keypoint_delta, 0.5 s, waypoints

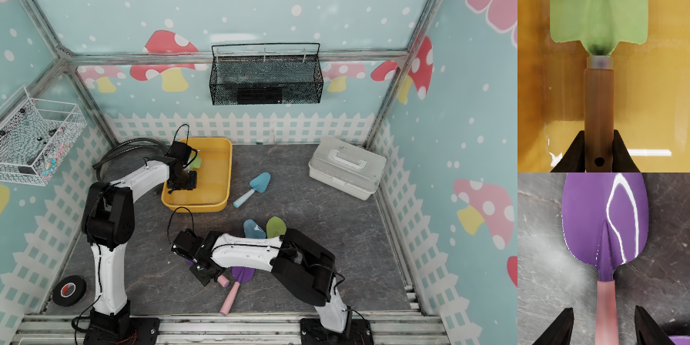R -156 850 287, -17 97 17, 68 -1 74, 56. L -278 849 610, 0 93 36, 100 0 1, 22. Camera 887, 0 78 62, 100 0 0

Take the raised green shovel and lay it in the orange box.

R499521503507499509484501487 L501524500476498506519498506
